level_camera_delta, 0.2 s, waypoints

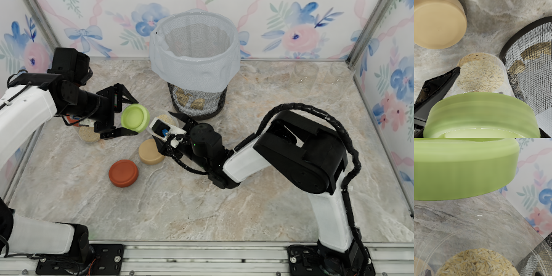R -119 609 458, -71 13 69, 56 -49 67, 78. L -191 542 435, 57 75 33, -5 -37 93, 81. Camera 714, 0 83 56, 100 0 0

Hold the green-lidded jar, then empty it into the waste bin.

R500496500501500501484 L501500498498503499483
